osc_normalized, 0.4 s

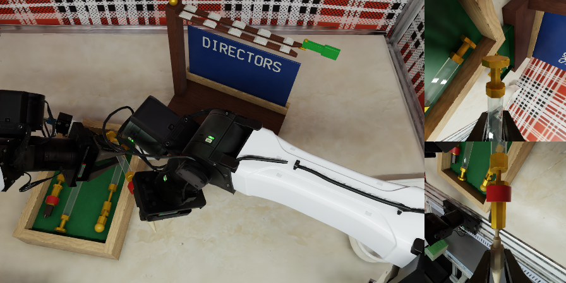R 167 83 182, -14 46 -88, 27 -83 -48, 13. L 299 160 133, 28 -75 -60, 49 -43 76, 14. Camera -6 0 755, 47 -4 -88, -2 -100 3

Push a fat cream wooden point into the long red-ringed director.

[0.069, 0.037, -0.018, -0.003, 0.000, -0.001, 0.81, -0.003, 0.000, -0.001, -0.003, 0.000, -0.002, 1.00]
